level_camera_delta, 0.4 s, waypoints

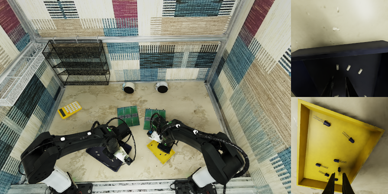R 106 850 326, -2 100 2, 52 -1 85, 12. L -164 846 295, 2 100 2, -61 3 -79, 19. Camera 884, 0 77 63, 100 1 0

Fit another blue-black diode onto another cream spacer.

R499518502496502497499 L503521503498500503499
